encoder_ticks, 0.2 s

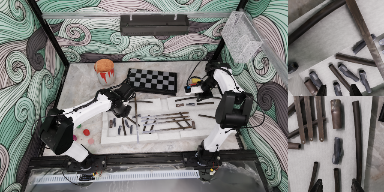R joints -8 101 84 -75 -11 -101, 317 -317 135, 0 20 -98, 100 5 1, 36. L joints -40 88 62 -51 -4 -13, 247 112 107, 23 -10 -97, -46 -89 -2, 29. Camera -180 21 918, 55 -3 -83, -4 -100 1
1953,3202,3004,1197,1920,895,36,1599,3046,2751,1472,2000,1903,29

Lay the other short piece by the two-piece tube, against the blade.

1953,3202,3004,1197,1920,895,36,1673,3015,2727,1497,2074,2173,28
